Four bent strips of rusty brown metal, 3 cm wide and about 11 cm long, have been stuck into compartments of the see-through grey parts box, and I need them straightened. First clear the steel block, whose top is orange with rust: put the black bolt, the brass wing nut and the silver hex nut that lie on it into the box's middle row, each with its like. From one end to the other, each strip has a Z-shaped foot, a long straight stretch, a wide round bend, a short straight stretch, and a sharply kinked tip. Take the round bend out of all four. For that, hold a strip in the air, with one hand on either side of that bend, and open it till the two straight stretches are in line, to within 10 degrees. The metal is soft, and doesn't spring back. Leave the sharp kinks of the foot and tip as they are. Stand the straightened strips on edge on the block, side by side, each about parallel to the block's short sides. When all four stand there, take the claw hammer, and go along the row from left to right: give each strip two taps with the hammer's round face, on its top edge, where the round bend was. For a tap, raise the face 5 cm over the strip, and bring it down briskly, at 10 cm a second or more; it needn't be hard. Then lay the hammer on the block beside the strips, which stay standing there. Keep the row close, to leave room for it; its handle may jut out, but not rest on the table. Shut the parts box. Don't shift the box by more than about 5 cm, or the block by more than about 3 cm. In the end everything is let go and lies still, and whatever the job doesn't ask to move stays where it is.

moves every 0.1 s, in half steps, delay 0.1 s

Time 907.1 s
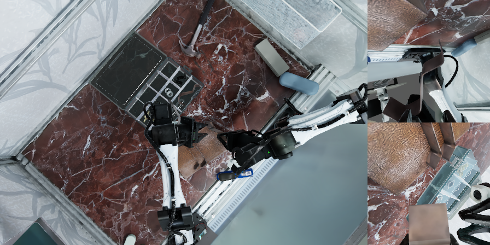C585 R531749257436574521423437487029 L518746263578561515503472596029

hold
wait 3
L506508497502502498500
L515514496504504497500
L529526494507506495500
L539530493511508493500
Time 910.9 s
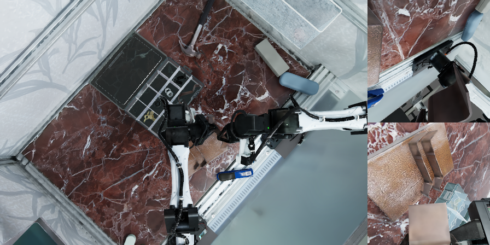C585 R531746255439576477424436490029 L527751265579559517534436569002

R507518509499504494490 L503504504501506492498
R507518509501504494490 L503504504501506492498
R507518507501504494490 L503504504501506492498
R507514505501502494490 L504502501501504492498
R508510503501502494490 L502498498499502494498
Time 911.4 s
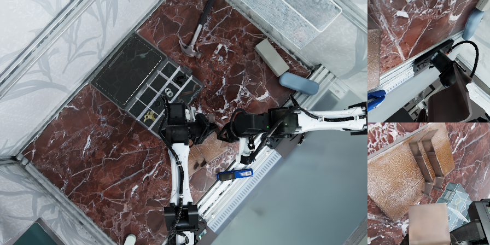C585 R531747255439576477424436491029 L527752265579559515536435567002

R506508503 L500496498499500494498
R506508503 L502494498
R506506503 L502494498
R506506503 L504494499
R506504501 L504494499
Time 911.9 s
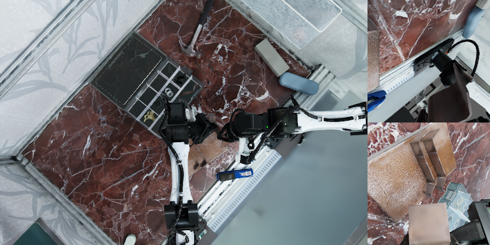C585 R531747255440576477423437492029 L528752266580558515536434566002

R506506501 L502494498
R506504501 L502494498
R506504501 L502494498
R504504501 L502494498
R504504501 L502494498
R504504501 L502494498
R504504501 L502494498
R504504501 L502494498
R504504501502500498520 L502494498
R504504501502500498520 L502494498
R504504501503500496518 L502494498
R496496497 L490512503499498510498
R497496496 L488516502500498514498
R497494496 L488516502498498514498
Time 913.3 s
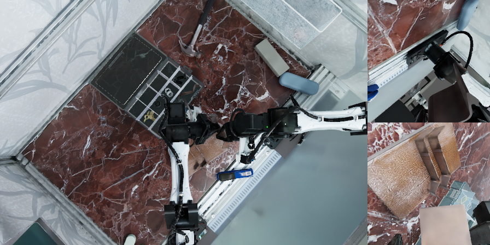C585 R532748256441578478422439492049 L530749265584552513531432566002

R497494496 L488516502498498514498
R506486501 L488516502500498512498
R514478504 L490514503500498512498
R525464509498502500500 L478516499500498516498
R535448513496506499500 L467520494501500520498
R524454517494514499500 L440526482502502529498
R510470519490520497500 L417530471505504535498
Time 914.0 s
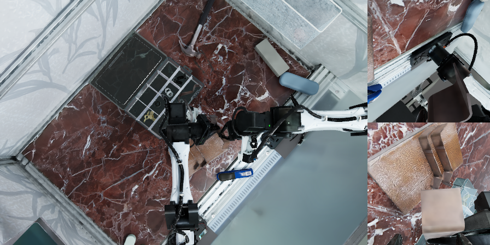C585 R536746258444580480419442493049 L528751264582555512534435568002

R487478520490524501500 L412530466507506537498
R464480527487530504500 L420530451507510541498
R449480534487532508500 L430538436504514543498
R440484538487534508500 L431544428500514542498
R442476529490526515500 L445540444499512536498
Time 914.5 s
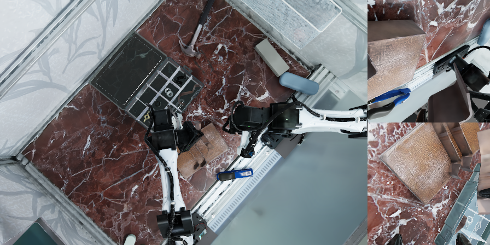C585 R539751264453587485412454508049 L513753257570570514546440566002

R435472530490526517500 L443542446499512538498
R431472535490528517500 L441544440499512540498
R425478545488532515500 L437546431498512542498
R420486554488540513500 L434544439499512550498
R415492559487544510500 L434544447498514558498
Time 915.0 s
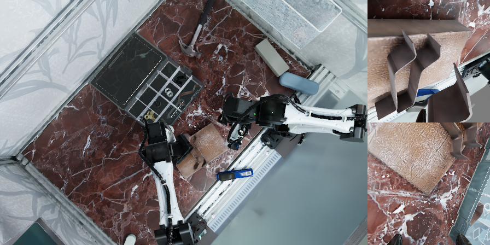C585 R535755270459590489411462525049 L505757246558580510557450565002

R410496567487548508500 L450540467495516564498
R408498570485550506500 L458534482493516566498
R408498572487552506500 L471528494493516568498
R408498572487552504500 L476524499491512567498
R409500575487552504500 L473516503494508562498
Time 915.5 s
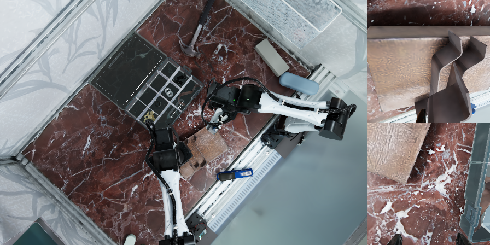C585 R527762282468595493418477552049 L499760238532595504574472561002

R411504575486552502500 L473510506496504558498
R416506571486550498466 L471506508498502544498
R421504564486546498466 L475504509500500532498
R435498548490538501481 L477504509501500522498
R444496541490534503500 L481506508500500518498
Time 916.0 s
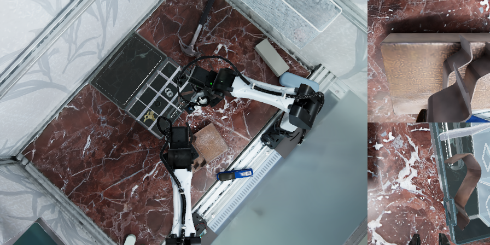C585 R515769296478597493437491578016 L498762238508600500582493557002

R451494534492530503500 L485506508500500514498
R449494534492528503500 L487506508500500514498
R454494530494526503500 L489506507500502512498
R459492523495520505500 L493506505499502508498
R463490521493522505500 L496506503
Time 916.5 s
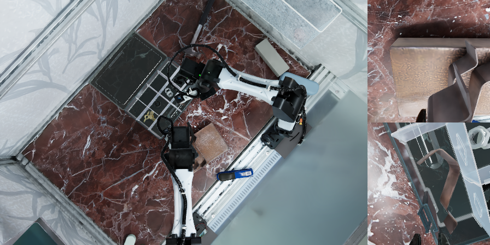C585 R510771301484598492449499586015 L497762238503600500582498557002

R463488519494524503500 L497506504
R461490521492528503500 L500508502
R461492519492528501500 L500508502
R468490516488532498500 L502504502
R470488512486536496500
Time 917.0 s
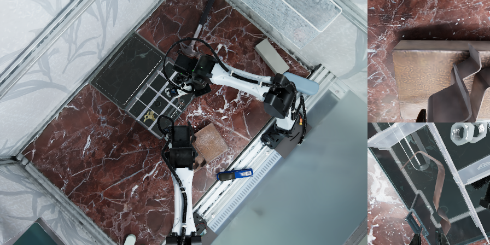C585 R507772304490599489462506592015 L496762238500600500582500557002

R473488508488530498500
R475488503492524503500
R476488501493516507500
R474488501495510509500
R469488502496506514500
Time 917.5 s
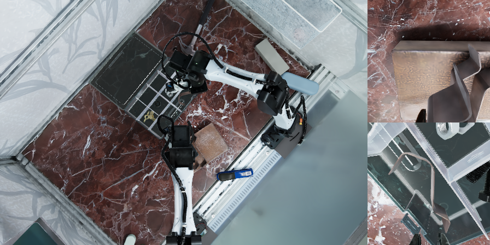C585 R507772305495599487475511596015 L496762239500600500582500557002

R469490504498506514500
R469490504498504514500
R473490504498504514500
R475492505498502512500
R483496504499502508500
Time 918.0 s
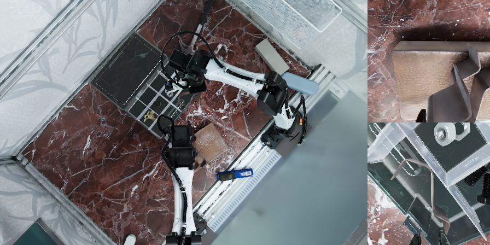C585 R505771305492599485478513597015 L496762239500600500582500557002

R492498503
R496500501
hold
hold
hold
